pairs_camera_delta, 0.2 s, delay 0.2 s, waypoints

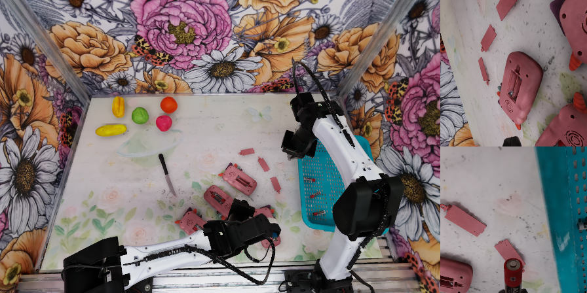R 241 31 798, -5 47 88, 94 33 -13, 9. L 77 180 736, 27 -31 91, -23 90 38, 0. Camera 843, 1 -48 -88

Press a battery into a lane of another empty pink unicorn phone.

R: position x=-56 y=+18 z=-18 rotation rx=+0.5 ry=-9.4 rz=-19.6 grip=-9 | L: position x=-1 y=+1 z=+1
